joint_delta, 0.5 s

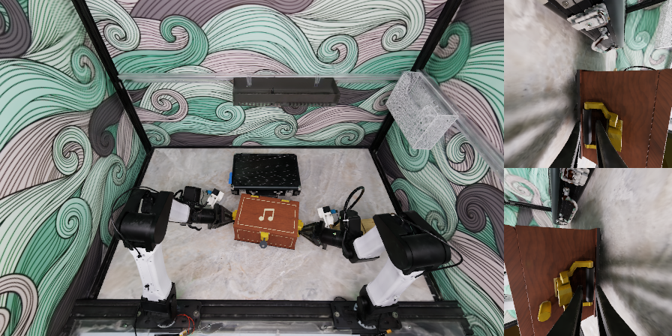R joints 8 99 15 44 -49 51, 271 -140 35, 41 81 -41, -7 -43 -90, 19. L joints -7 111 43 8 61 -26, 322 119 35, 15 -90 -42, -8 -43 90, 21. Camera -139 40 871, 65 1 -76, 0 -100 0

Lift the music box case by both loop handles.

R518531504543530525501 L488508487542490472501
